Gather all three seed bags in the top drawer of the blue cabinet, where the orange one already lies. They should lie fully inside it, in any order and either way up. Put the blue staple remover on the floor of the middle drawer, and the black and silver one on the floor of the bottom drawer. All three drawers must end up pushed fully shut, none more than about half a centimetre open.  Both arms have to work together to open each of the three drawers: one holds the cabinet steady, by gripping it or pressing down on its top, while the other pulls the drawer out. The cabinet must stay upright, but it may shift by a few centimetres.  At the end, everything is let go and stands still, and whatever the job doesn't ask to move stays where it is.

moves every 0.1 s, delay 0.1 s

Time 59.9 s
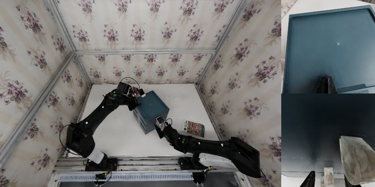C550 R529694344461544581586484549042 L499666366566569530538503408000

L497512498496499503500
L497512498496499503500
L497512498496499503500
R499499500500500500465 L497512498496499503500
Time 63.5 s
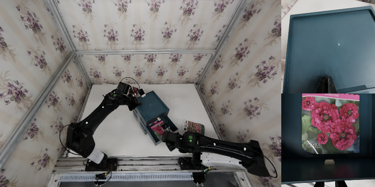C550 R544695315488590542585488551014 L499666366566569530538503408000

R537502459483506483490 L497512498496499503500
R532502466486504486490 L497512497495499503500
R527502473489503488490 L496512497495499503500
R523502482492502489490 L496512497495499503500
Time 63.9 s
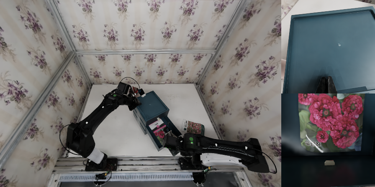C550 R548695306494595531586489550014 L500666367566569530538503408000

R521501487494502490490 L496512497495499503500
R519501490496501491519 L497512497496499503500
R519501492496501491519 L497512497496499503500
R517500493497501492515 L497512498496499503500
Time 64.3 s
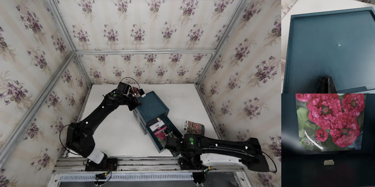C550 R550695304498596527586488550023 L500666366566569530538503408000

R510500495498501495500 L496512498496499503500
R505499497 L496512498496499503500
R504500498 L496512498496499503500
R505496498 L497511498496499503500
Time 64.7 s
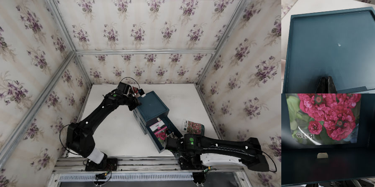C550 R553695303502597525585485550031 L500666366566569530538503408000

R507492497499500497500 L497512497496499503500
R504482496498500498500 L497512497496499503500
R500475497 L496512498496499503500
R492470498499500502500 L496512498496499503500
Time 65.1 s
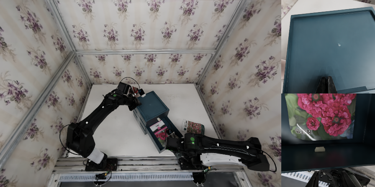C550 R554692302504597524585484550031 L500666366566569530538503408000

R488469499500499504500 L496512498496499503500
R481472504500498505500 L497512497496499503500
R475474510501498507500 L497512497496499503500
R478484512501498505500 L497512497496499503500
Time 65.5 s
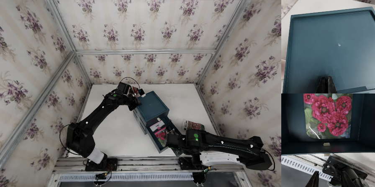C550 R549681302500597524586488550031 L500666366566569530538503408000

R484492512501499504500 L496512498496499503500
R489497510 L496512498496499503500
R489498509500499503500 L496512498496499503500
R489497507501499503500 L497512497496499503500
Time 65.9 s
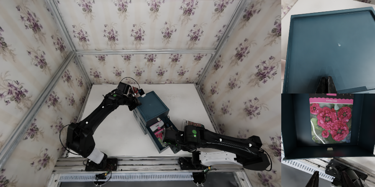C550 R546678305499597524586489549031 L500666366566569530538503408000

R490498505501498503500 L497512497496499503500
R491499504501498503500 L497512497496499503500
R492499504501498503500 L496512498496499503500
R492499504501498503500 L496512498496499503500
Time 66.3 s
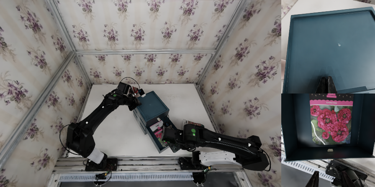C550 R546678305499597524586489549031 L500666366566569530538503408000

R492499504501498504500 L496511498496499503500
R493500503501499503500 L497512497496499503500
R494500502 L497512497496499503500
R496500501 L497512497496499503500
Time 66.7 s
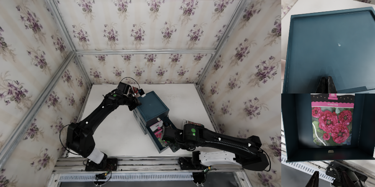C550 R545678306497597524586490550031 L500666366566569530538503408000

R498500501 L496512498496499503500
L496512498496499503500
L497512498496499503500
L497512497496499503500
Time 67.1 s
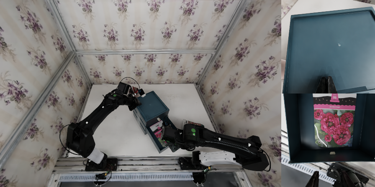C550 R544677306496597525586491550031 L500666366566569530538503408000

L497511497496499503500
R488501502498499505500 L496512498496499503500
R475501505497497511500 L496512498496499503500
R462501510496496516500 L496512498496499503500
R454502513495496519500 L497512497496499503500
R463503509496496515500 L497512497496499503500
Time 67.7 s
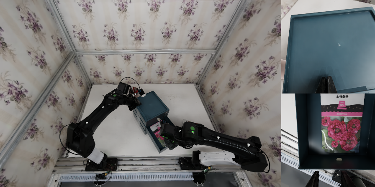C550 R538677308487597522586500550031 L500666366566569530538503408000

R471510509496497511500 L497512497496499503500
R478518508496497507500 L496512498496499503500
R489533509495499500500 L496512498496499503500
R496542507495499494500 L496512498496499503500
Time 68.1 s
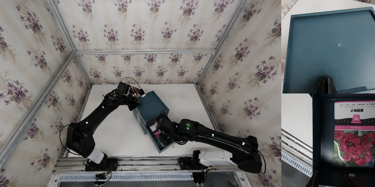C550 R530680312477596518586511551031 L500666366566569530538503408000

R499532503497499495500 L497512497496499503500
R501528500497499494500 L497512497496499503500
R503526499496499493500 L497512497496499503500
R505527498495499491500 L496512498496499503500
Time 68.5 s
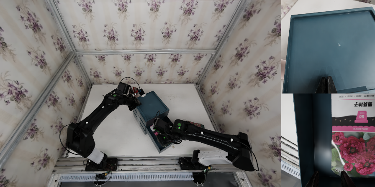C550 R530690314484598514586507550031 L500666366566569530538503408000

R506527497495500490500 L496511498496499503500
R505522497495500491500 L496512498496499503500
R504520497495500492500 L497512497496499503500
R504518497496500493500 L497512497496499503500
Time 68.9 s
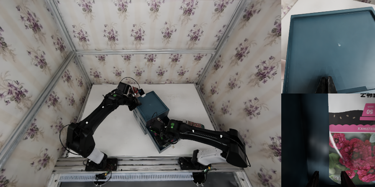C550 R531697314493599510586501550031 L500666366566569530538503408000

R504514497497500494500 L497512497496499503500
R507514496497500494500 L496512498496499503500
R510516494496500493500 L496512498496499503500
R510514494496500494500 L496512498496499503500
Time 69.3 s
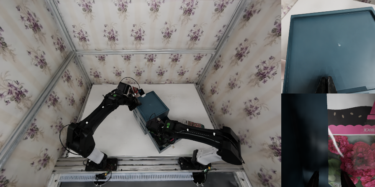C550 R531701314498600507587498550031 L500666366566569530538503408000

R510512494497500495500 L497511497496499503500
R509511494497500496468 L497511497496499503500
R509511494497500496468 L497512497496499503500
R512512495498500494486 L496512498496499503500
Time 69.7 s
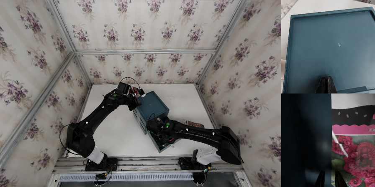C550 R530701314497600507586500550012 L500666366566569530538503408000

R514511495498500493491 L496511498496499503500
R513510495498500493491 L496512498496499504500
R513510495498500494491 L497512497496499504500
R513510495498500494491 L497512498496499503500
R513510495498500494491 L496512498496499503500
R516498495501500494491 L496496498496499504500
R519487496504501494491 L496481498496499504500
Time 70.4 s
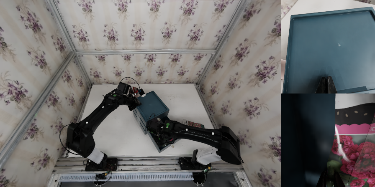C550 R530701314496600507586500550010 L500666366566569529538503408000

R518464496510501497491 L496466498496499503500
R516442496516500501491 L496451498
R507431498516499507491 L499453498503500498500
R504434501514499508491 L504456500508501495500
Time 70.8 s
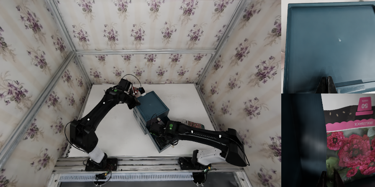C550 R533693312499599514585494552009 L498664366559577523540496409000

R508450503510500505491 L505465501509502494500
R509463501508499502491 L506466504510502493500
R507471500506499502491 L508464506512502492500
R502472500506499505491 L509463508513502492500
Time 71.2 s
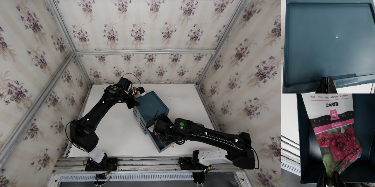C550 R534680312494597522585494552009 L496663364557580520541493409000

R498473501506499507491 L509464508512502492500
R495474502506499508491 L507469506511502493500
R494475502506499508491 L505477502508502494500
R494476502505499508491 L504487499504502496500
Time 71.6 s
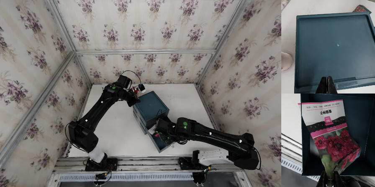C550 R535676312492597524585494553009 L498657366561575526540499409000

R494477502505499508491 L502494499
R494477502505499508491
R494477501505499508491 L501503500
R495480501505499507491 L500504500
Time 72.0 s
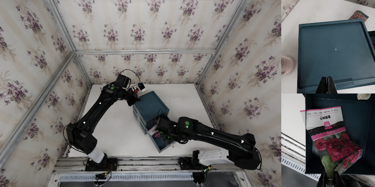C550 R534673312490596525585495553009 L499654366563572527539501408000

R496482501505499506491 L500503501
R498484501505499505491 L500503501
R498484501504500505491 L500503501
R497484501504500506491 L500504501
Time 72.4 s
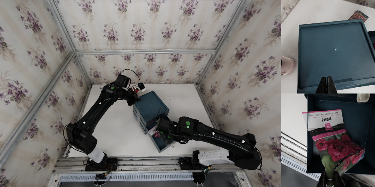C550 R534672312489596525584495554009 L499653366564572528539501408000

R497485502504500506491 L500504500
R497487501504500505491 L500504500
R498492501502500503491 L500504500
R498497501 L499504500
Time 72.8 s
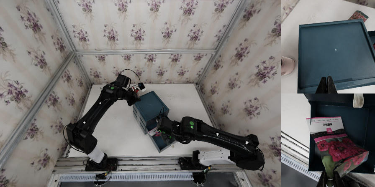C550 R533668312485595528584497554009 L499654366563572527539501408000

L499503500
hold
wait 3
R505494503502500499492 L486501503495494501514
R510487504503499498492 L472501505490489502507
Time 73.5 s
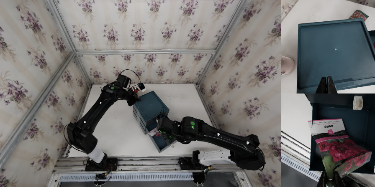C550 R533668312484594529584498554009 L499654366563573527539500408001

R513473508506498500492 L464501507487486502507
R515463511507497501492 L463500507487485502500
R517459512508497502492 L468502502487487502500
R516458512509496503492 L471503500487488502506
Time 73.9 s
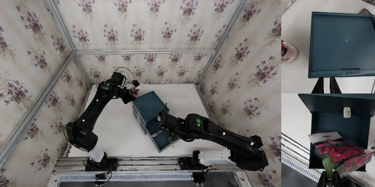C550 R535659315481592534584497554009 L489654369558577527550493414008

R514459512509495503492 L471504501487487502506
R512459513509494503492 L470505502487487502500
R509470510507495502492 L477505500490489502500
R513476513505492500492 L472508501488487502506
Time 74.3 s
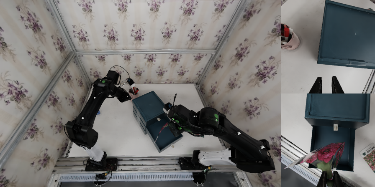C550 R538644319473587542583499555009 L481655370554580525559485421013

R517479516503490498492 L466511502486483503506
R521481524501488497492 L458516506485479504508
R518485527499485496492 L455520506484478505505
R516496528498483494492 L458523504485478505508
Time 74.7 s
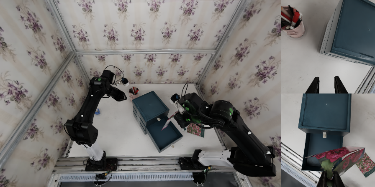C550 R545636327473584546583497555008 L471658372549584523570477433022

R514502528498482494492 L459525503485478505505
R506505516498484496492 L471519501489484505500
R508503516500484497492 L471523500488483505505
R509502520500485497492 L469527500487482505505
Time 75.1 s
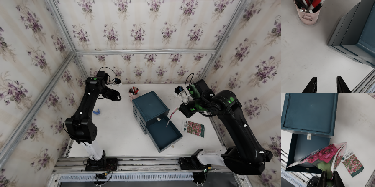C550 R553636338476587544579492560008 L461662375542588522582474449029

R508502519500488498492 L472524500489484504500
R509505523500488497492 L468525501489482505506
R509507524499487496492 L467526502489481505506
R507504520500489498492 L473521502491484504500
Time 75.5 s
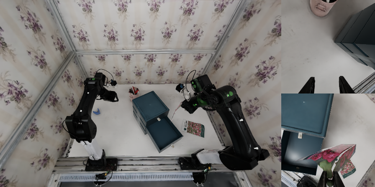C550 R558637345478588542575488565008 L453668375537591520589472464036

R508507524499489497492 L469524503491483505505
R509509526499488496492 L467526504490481505505
R506507521499490498492 L472522502492484505500
R507511525498490497492 L468524502491482505506
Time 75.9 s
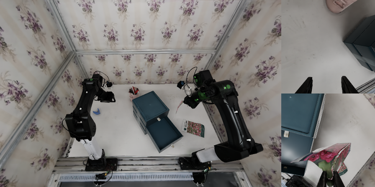C550 R564639353481590540571484568008 L445673377531593518594472479042

R507512527498489497492 L466526502491480506506
R504509522499490499492 L472521501492484505500
R507513526498490498492 L468524502492482506505
R507515528497489497492 L466526502492480506505
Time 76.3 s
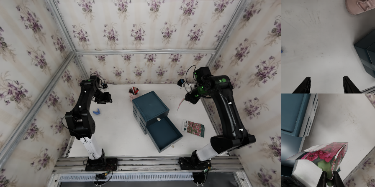C550 R569643360485592537567482572008 L438679378526595517597475495048

R509517535497489497492 L460529503491476507508
R511522538496489496492 L457532503490474507505
R512523537496489496492 L456533503491474508508
R512521537498488495492 L457532503492474508505
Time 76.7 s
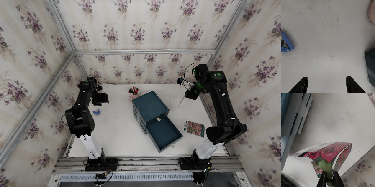C550 R574649371488594532561482577008 L428686381519597515596479516057

R514520537499488495492 L457531502493474508508
R515521537499489494492 L456530502493473508505
R516522538500489494492 L456531502493473508508
R516523539500489494492 L455531501493473509505
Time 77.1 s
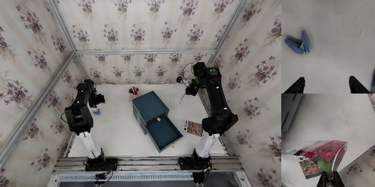C550 R579655382492595529554480582008 L417694383511599513591485539066

R515522538501490494492 L457529502495474509508
R513520536501490495492 L460524502496476509506
R510517529501492496492 L466518501497479508500
R508514524502493497492 L476512499498485506500
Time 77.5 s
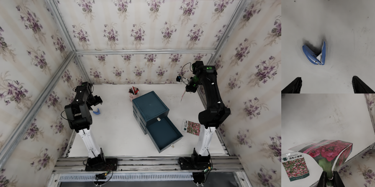C550 R584661394496595530546475585008 L406703384503599510581492558074

R507513519502494498492 L484506499498490505500
R505511518502494499492 L488502498499494504500
R504511518502495499492 L490501497498495504500
R503512516501496499492 L491502496498496504500
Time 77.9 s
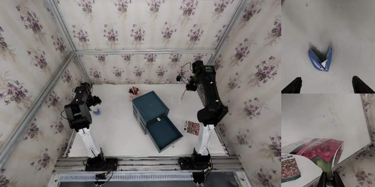C550 R587663399498595532542471586008 L404704385501600510576493564075

R502512513500496500492 L491502496498496504500
R502510511500497500492 L493502496498497503500
R502510510 L495502497498498502500
R502513508 L497501497
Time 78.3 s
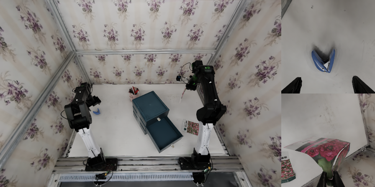C550 R588664402500594534540469586008 L402705384497600509575496566075

R501513507498497501492 L499501498
R501514506498497501492
R500513504497498501492
R499511503498498502492
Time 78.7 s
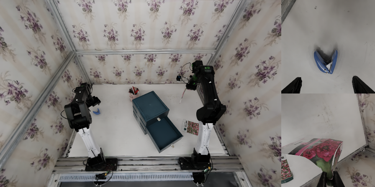C550 R589665403500594534539468586008 L401705384496600508574497567075

R498511503498498502492
R498511503498498502492
R498511502497498502492
R497510501497498502492
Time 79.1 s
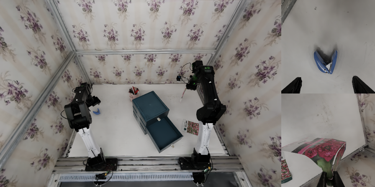C550 R589665403500594534539468586008 L401705384496600508574497567075

R497506500498499502492
R497499499
R498496498
R499496498
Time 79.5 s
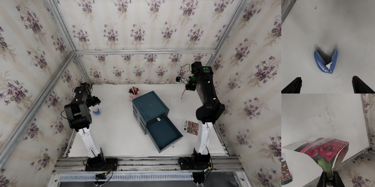C550 R589668404498595532538471588008 L401705384496600508574498567075

R500496498
R500496498
R500496498
R500496498
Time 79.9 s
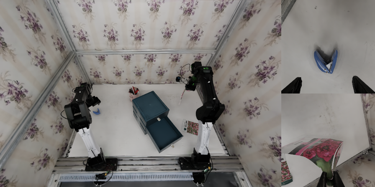C550 R588669404498595532538471588008 L401705384496600508574498567075

R500496499
R500496500
R500496500
R500497500
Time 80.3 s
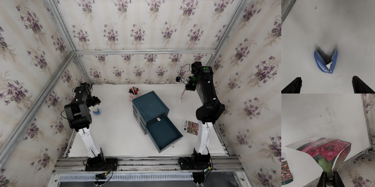C550 R588668404498595532538471588008 L401705384496600508574498567075

hold
hold
hold
hold
